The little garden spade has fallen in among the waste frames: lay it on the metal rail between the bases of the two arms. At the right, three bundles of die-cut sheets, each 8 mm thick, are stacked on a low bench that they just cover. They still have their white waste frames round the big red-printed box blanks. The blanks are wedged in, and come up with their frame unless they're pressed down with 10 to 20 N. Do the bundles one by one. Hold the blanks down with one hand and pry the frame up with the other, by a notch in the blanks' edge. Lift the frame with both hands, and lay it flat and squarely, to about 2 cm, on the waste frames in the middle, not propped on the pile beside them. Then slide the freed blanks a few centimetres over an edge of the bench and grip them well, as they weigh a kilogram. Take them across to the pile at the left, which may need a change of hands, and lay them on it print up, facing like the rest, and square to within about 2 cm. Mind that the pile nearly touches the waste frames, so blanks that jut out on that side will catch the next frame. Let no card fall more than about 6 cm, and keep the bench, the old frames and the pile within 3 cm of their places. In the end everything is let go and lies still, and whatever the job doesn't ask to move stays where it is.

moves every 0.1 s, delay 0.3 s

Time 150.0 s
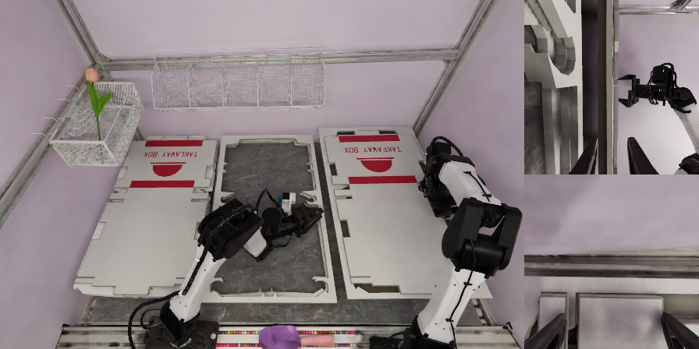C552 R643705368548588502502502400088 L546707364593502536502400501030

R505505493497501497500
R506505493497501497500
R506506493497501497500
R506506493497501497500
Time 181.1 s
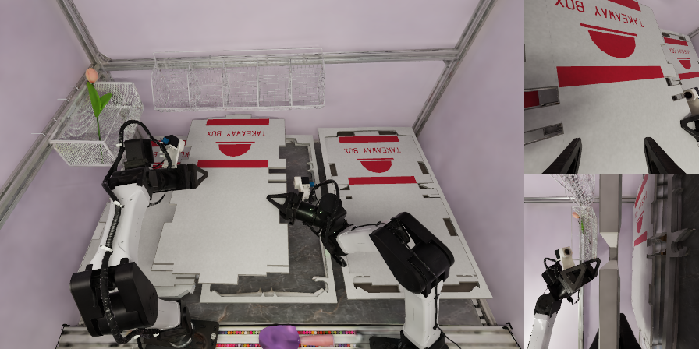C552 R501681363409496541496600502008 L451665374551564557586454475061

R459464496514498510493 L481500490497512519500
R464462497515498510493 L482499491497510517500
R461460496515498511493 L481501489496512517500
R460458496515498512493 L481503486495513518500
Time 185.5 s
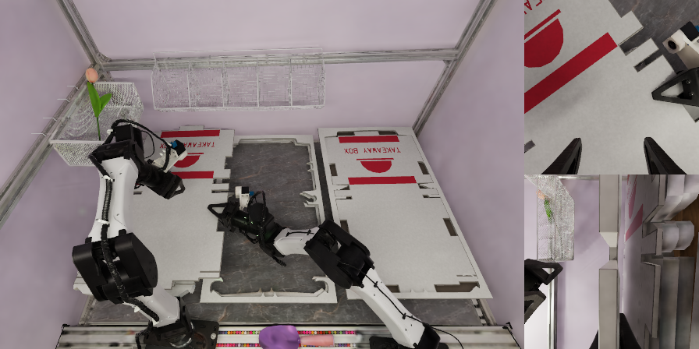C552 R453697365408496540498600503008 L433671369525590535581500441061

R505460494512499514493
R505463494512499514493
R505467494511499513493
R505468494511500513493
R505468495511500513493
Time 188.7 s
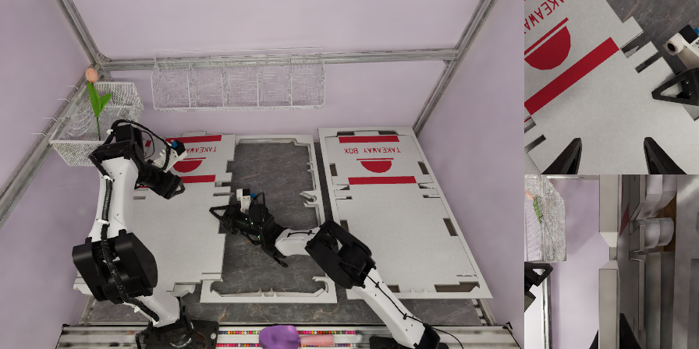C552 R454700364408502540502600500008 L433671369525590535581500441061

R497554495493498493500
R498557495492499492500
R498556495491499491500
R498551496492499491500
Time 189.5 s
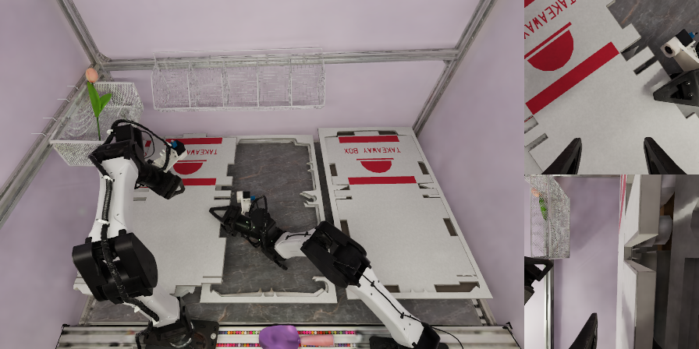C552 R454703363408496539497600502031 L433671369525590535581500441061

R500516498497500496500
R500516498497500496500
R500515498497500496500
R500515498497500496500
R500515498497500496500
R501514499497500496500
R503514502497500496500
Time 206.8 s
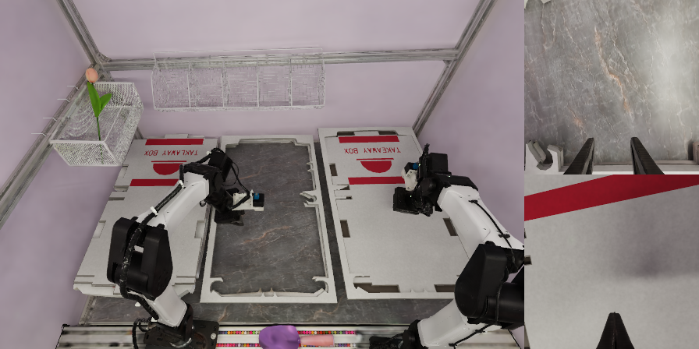C552 R604695360494593535598511486000 L482695352539592500496502400036

R516494462488493496500 L541499478497498490500
R511497463489492497500 L540499480497497491500
R509501463489492498500 L541500479497496491500
R511504459488492498500 L546501472496497491500
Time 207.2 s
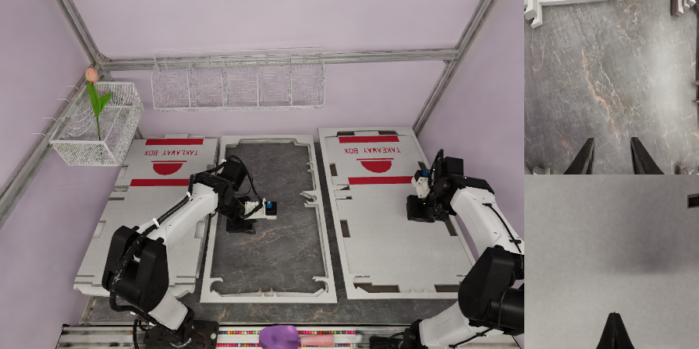C552 R612695351498597525599505490000 L492695345542591501496503400036

R507504465489494499500 L538500478497497492500
R502506470490494500500 L537499481497496492500
R499506475492494500500 L539499480497496492500
R500509474492495500500 L544500474497497492500
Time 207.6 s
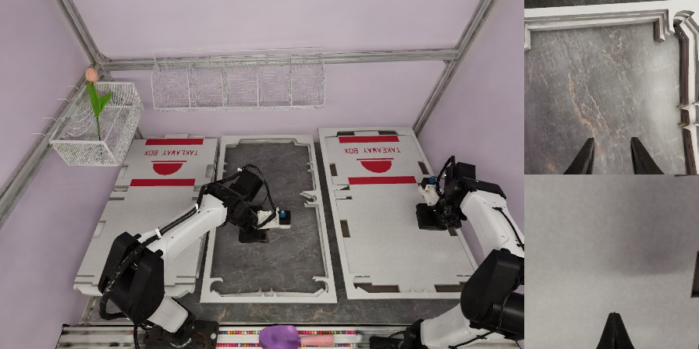C552 R617696345500598519600501494000 L500695339544590500496502400036

R499506477493496500500 L537500478497498493500
R498502483495497500500 L536500479497496493500
R496499488497498501500 L539500478497496493500
R496500489497499501500 L544500473497497492500
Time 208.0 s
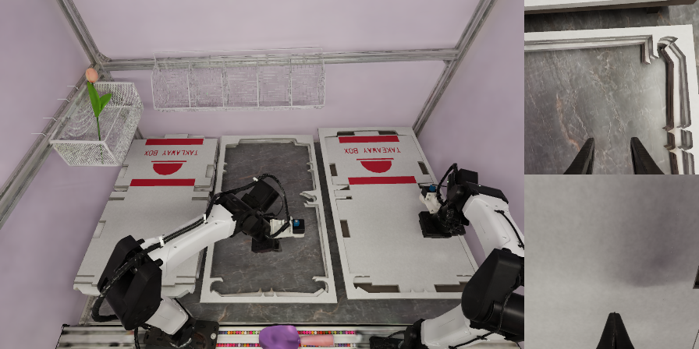C552 R619700339501599512600500498000 L510695331547588500496502400036

R496499490 L537500478497498493500
R496499490 L536501479497497493500
R496498490 L539502477497496493500
R496498490 L545503471496497493500
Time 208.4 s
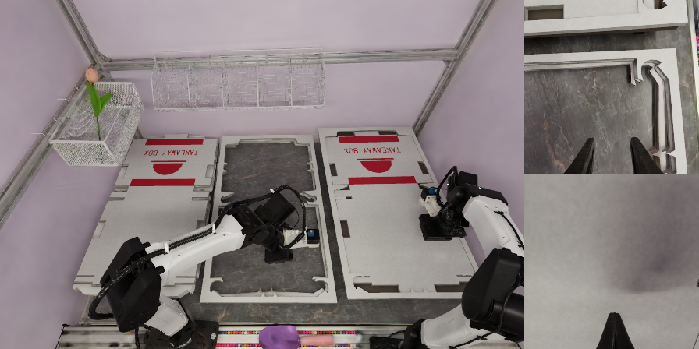C552 R619701338501599510600499499000 L520694324550587501497503400036

R496498490 L538505476496498494500
R496498490 L538506479495497495500
R496498490 L542504478496497494500
R496498491 L549501473496497493500
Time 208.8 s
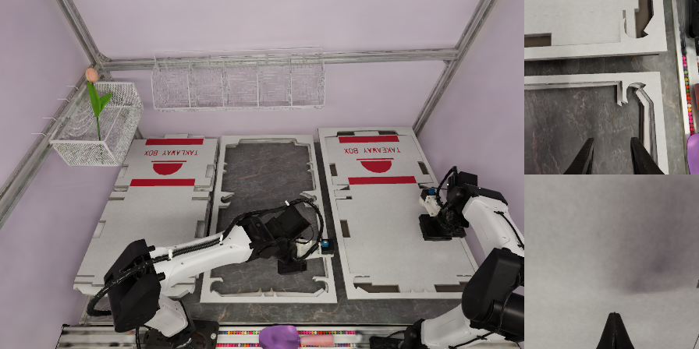C552 R619701338501599510600499499000 L528693317552585502497504400036

R497498494 L543499478497499493500
R498499497 L545499482497498492500
L548501482497497493500
L554503480496498493500
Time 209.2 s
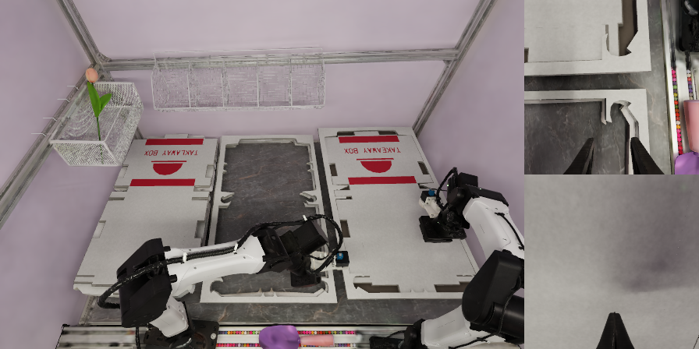C552 R619701336500600509600500500000 L536695309553585502498503400036

L559506478496499493500
L559508482496499494500
L557509486496498494500
L544508487496499494500
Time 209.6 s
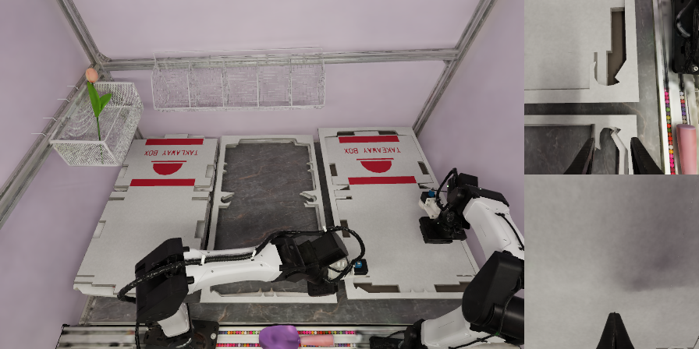C552 R618700335500600508600500500000 L547696305554584503499504400036

L538508488496499495500
L535508489496499495500
L537508489496500495500
L533510488496501496500
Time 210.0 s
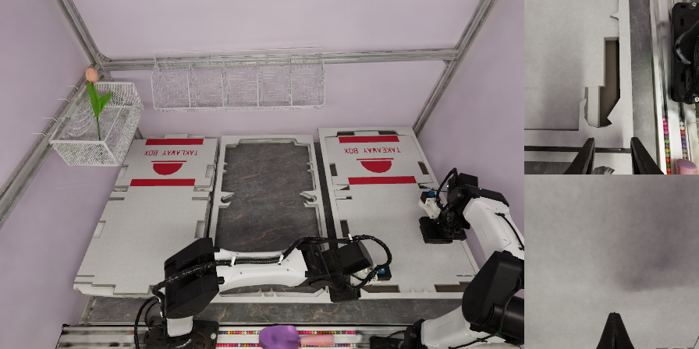C552 R618700335500600508600500500000 L558698303555583503500504400036

L529510488496501497500
L526508488496501496500
L523508488496501497500
L521510487495501497500
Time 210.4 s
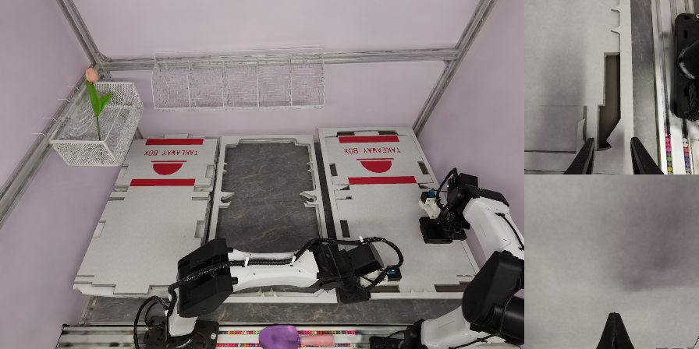C552 R618700335500600508600500500000 L565699303556583504501504400036

L522510487495501497500
L522511487495501498500
L521511486495501498500
L517510486496501498500
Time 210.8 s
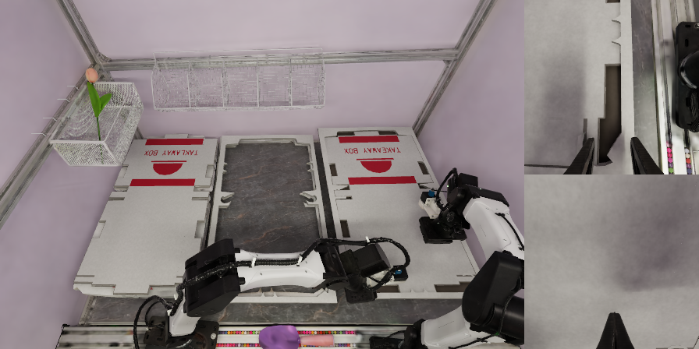C552 R618700335500600508600500500000 L568699303557582505501505400036

L513510486496501498500
L511510487496501498500
L511510488495501498500
L511510488495501498500
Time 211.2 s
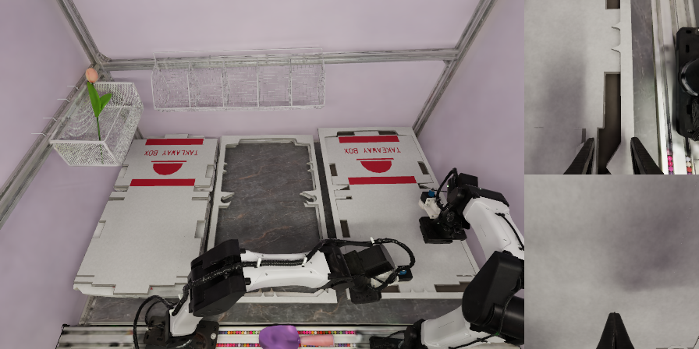C552 R618700335500600508600500500000 L571699303558582505502505400036

L511509489496501498500
L509505491497501498500
L507499495498501498500
L505495499
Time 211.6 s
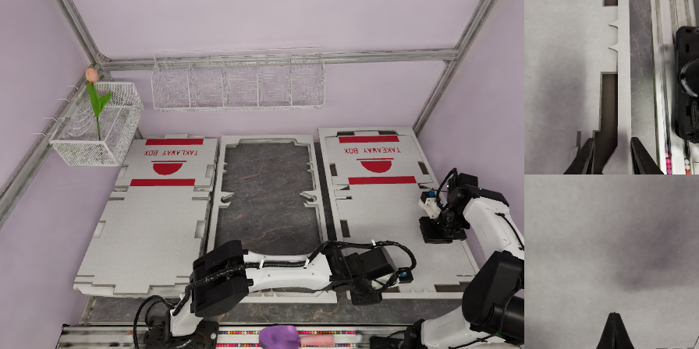C552 R618700335500600508600500500000 L572701302557582504502504400036

L503495501
hold
L499501501
L498502501
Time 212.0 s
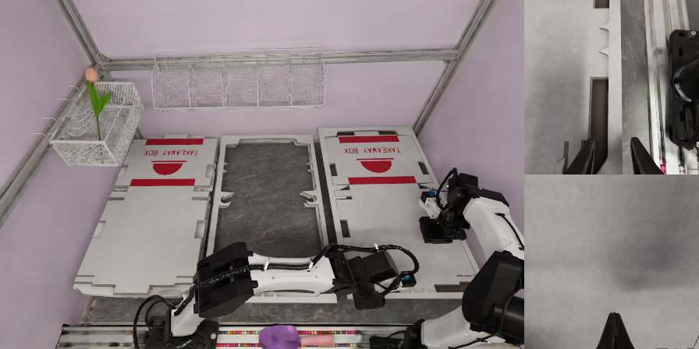C552 R618700335500600508600500500000 L574702300558581501501501400036

L498502501
L498502501
L498502501
L498502501
L498502500
L499502500
L498502500
L498502501
L499502500
L499502500
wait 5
R500504499 L501500500
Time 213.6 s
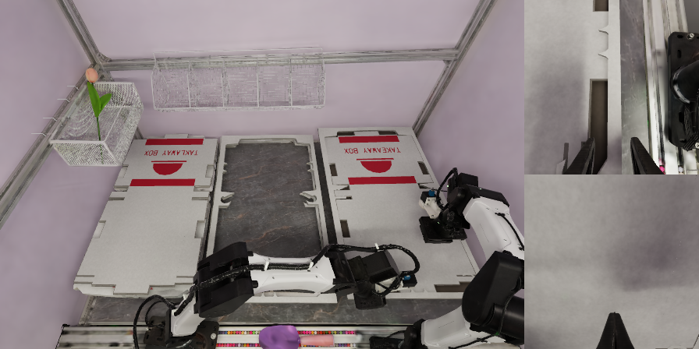C552 R618700335500600508600500500000 L574702299559581501501501400036

R500507499 L502501500
R499513498 L504503500
R498519496 L506504500
R496523491496500501500 L508503500
R496522489495500502500 L509502500
R496521488494500502500 L508501499
R496520486493500502500 L507500499
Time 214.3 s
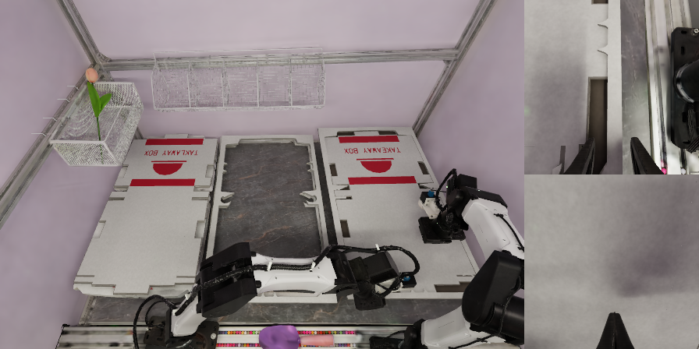C552 R619702336500600509600500500000 L574704299557582501501500400036

R495519485492500503500 L506500498500500497500
R495518485492500503500 L507499498500500496500
R495516486493500503500 L506499498500500497500
R494519484492500503500 L505501498
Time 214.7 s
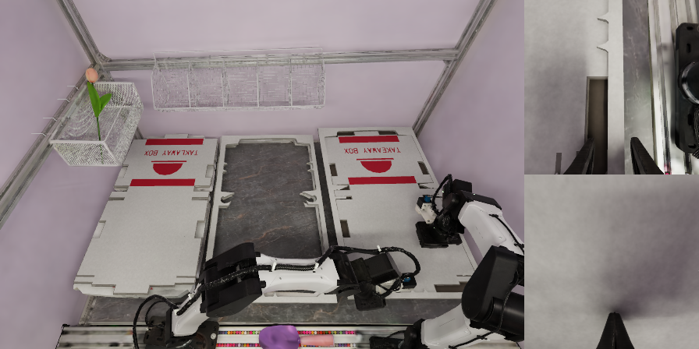C552 R618707334499600505600501500000 L575707300556583501501500400036

R493521482491500503500 L503503498
R492523480490500504500 L503503498
R492524479489500504500 L504502498
R492526478489500504500 L503502498
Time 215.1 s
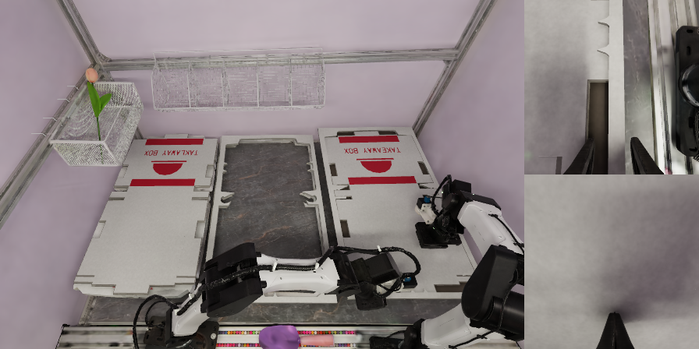C552 R618707334499600505600501500000 L576707300557582501501501400036

R492526478489500504500 L503503498
R492526478489500504500 L502502498
R492526478489500504500 L502502498
R492526478489500504500 L502502498
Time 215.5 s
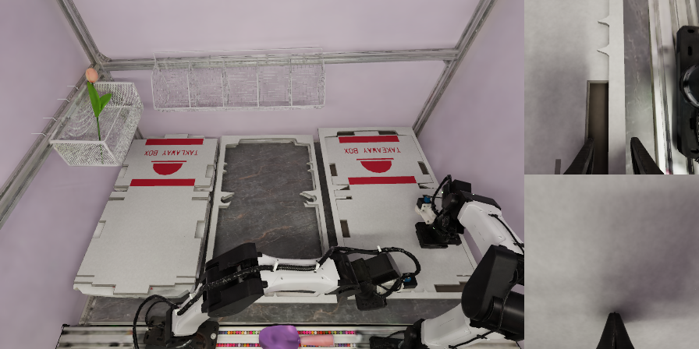C552 R618707334499600505600501500000 L576707300557582501501501400036

R492526478489500504500 L502502497
R491526478489500504500 L501502498
R491526478489500504500 L500502498
R492526478489500504500 L499502498
R492526478489500504500
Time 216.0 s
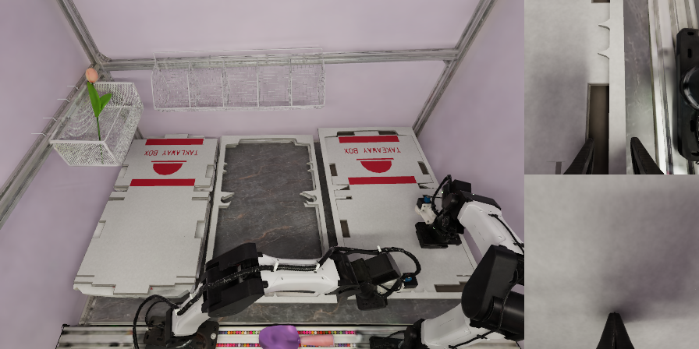C552 R618707334499600505600501500000 L577707300558581501501501400036

R492526478489500504500
R491526478489500504500
R492526478489500504500
R492526478489500504500
